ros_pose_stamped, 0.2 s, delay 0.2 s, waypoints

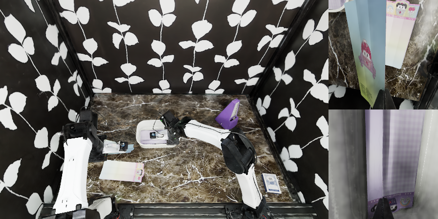R 360 47 47, 30 22 -93, 95 7 32, 0. L 193 327 201, 16 -5 -99, -98 -8 -15, 2. Camera -119 87 878, 64 -2 -77, -1 -100 2
right_pose: {position: {x: 0.3604, y: 0.0475, z: 0.0471}, orientation: {x: 0.658, y: 0.729, z: 0.184, w: 0.040}}
right_gripper: {position: 0.0000}
left_pose: {position: {x: 0.1930, y: 0.3269, z: 0.2012}, orientation: {x: -0.731, y: 0.677, z: -0.075, w: 0.035}}
left_gripper: {position: 0.0023}

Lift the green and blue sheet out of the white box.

right_pose: {position: {x: 0.3624, y: 0.0535, z: 0.0451}, orientation: {x: 0.678, y: 0.722, z: 0.135, w: -0.032}}
right_gripper: {position: 0.0541}
left_pose: {position: {x: 0.1937, y: 0.3268, z: 0.2017}, orientation: {x: -0.733, y: 0.676, z: -0.072, w: 0.040}}
left_gripper: {position: 0.0000}
